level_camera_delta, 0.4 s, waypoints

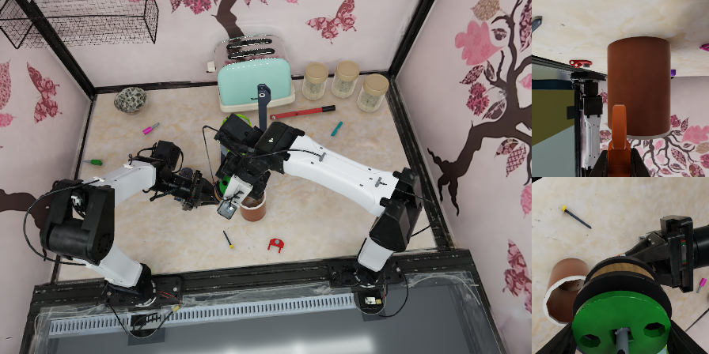R -85 697 334, -42 91 6, -83 -41 38, 71. L -139 803 342, 90 42 -14, 16 0 99, 14. Camera 915, -1 89 45, 100 1 0

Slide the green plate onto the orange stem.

R496509500500500500459 L500500500500500500486
